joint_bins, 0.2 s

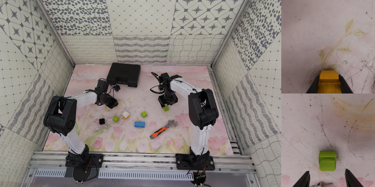R joints 22 111 83 -61 1 0, 333 -172 50, -1 0 -100, 37 -93 0, 58. L joints -14 100 56 -21 11 21, 360 176 27, 33 -31 -89, -61 -79 5, 31. Camera -160 -33 898, 57 3 -82, 2 -100 -2

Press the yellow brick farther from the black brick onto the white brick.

128 128 128 128 128 128 157 136 125 103 175 146 128 0
